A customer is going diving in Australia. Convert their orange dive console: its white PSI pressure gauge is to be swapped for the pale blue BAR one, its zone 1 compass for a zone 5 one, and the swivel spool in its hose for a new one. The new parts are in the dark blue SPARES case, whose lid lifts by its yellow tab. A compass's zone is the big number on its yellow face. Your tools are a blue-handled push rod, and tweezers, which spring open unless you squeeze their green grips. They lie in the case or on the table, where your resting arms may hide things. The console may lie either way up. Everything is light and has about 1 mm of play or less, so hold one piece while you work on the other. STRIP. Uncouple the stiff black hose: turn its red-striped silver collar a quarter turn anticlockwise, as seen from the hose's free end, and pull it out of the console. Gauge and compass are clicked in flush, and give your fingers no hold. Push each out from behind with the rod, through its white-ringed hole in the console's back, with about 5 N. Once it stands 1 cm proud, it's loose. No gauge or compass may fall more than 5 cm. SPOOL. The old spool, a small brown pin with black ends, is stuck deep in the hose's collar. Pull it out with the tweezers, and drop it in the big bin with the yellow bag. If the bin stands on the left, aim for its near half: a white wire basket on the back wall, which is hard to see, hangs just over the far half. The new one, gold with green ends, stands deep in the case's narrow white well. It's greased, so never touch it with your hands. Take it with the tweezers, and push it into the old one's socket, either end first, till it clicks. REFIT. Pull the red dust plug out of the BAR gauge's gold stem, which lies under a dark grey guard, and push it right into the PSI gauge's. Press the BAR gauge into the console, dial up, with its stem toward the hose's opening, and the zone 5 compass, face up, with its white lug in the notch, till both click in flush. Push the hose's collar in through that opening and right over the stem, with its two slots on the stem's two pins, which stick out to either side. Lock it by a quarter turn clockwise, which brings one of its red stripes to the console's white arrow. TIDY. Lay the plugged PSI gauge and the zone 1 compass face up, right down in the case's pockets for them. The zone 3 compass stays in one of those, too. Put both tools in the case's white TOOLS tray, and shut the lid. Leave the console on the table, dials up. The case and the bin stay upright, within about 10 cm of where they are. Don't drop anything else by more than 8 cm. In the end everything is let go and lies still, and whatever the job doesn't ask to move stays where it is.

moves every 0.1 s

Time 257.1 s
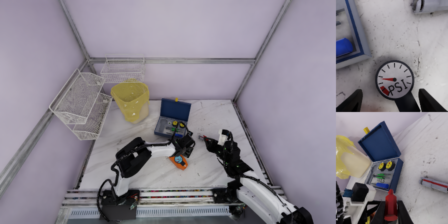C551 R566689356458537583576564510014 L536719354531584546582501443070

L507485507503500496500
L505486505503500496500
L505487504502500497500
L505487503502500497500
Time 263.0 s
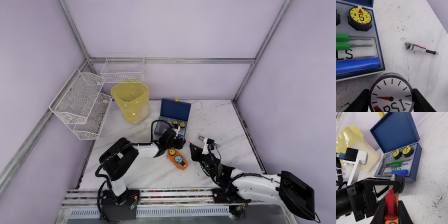C551 R543694345459529586575565514014 L531708362564559549577454455051

R480480496514524516490 L504456509506499473490
R479474497515523518490 L504456509507499473490
R479471503514521518490 L502454509506498471490
R482475508512520517490 L501453510506497469490
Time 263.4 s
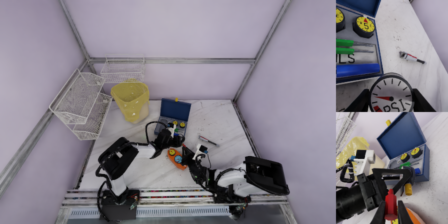C551 R532692343470515594571570511014 L529705364571547552569439460051

R493480509508515513490 L502457508507499474490
R500486514505511509490 L502458508507499474490
R505490517503507505490 L502462506507499475490
R503496518501505501490 L500468505506499477490
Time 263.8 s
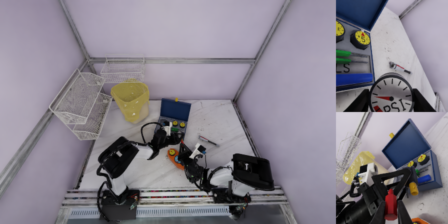C551 R530688346478507597563577509014 L528699367577532556557427463051

R502500513501503498490 L498470505505499477490
R500502506500501497490 L498468505505499477490
R499503503500500496490 L497466505506499477490
R499504503499500496490 L499469503507500482490
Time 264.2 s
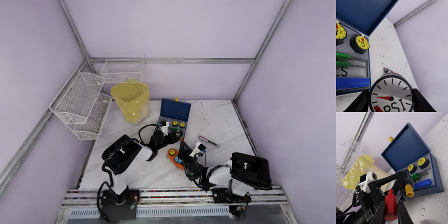C551 R530687348479506598563577508014 L527697369578521558546418467051

R499504503499500496490 L499470502507500483490
R499504503499500496490 L498470502507500482490
R500504502499500496490 L496472502506499481490
R500505501499500496490 L495473502506499482490
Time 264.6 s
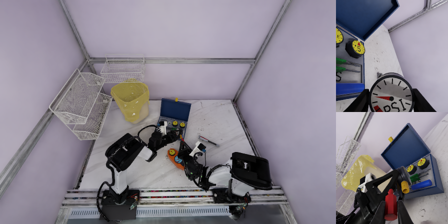C551 R530687348480506598564577508014 L526695371579512560537412469051

R500504500 L496473500507499486490
R500503500 L498473499508500489490
L499475498508500492490
L499479498507500494490
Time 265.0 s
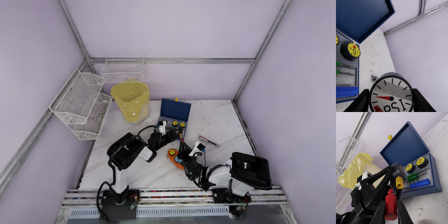C551 R530688348479508598566575508014 L526693371579506561531410469051

L499482498507501495490
L499483498507501496490
L499484498506501496490
L499488498505501497490
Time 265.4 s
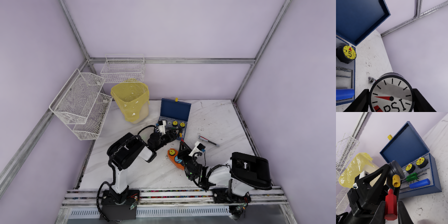C551 R530688348479508597566575508014 L525690371579502561529410466051

L499491499504500498490
L500494499
L500497500
hold
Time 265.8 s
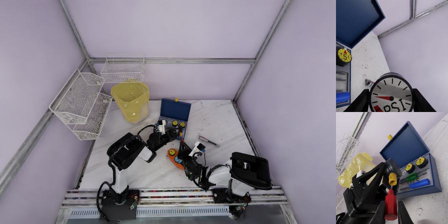C551 R530688348479508597566575508014 L525688371579499561527411464051

hold
hold
R500500504
R500500507500499500490
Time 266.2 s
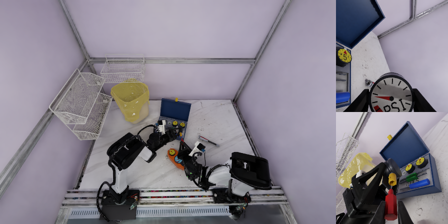C551 R530688349480508598566575508014 L525688371579499561527411463051

R499501508
R498500507499497500490
R496501507499496500490
R497500507499496500490
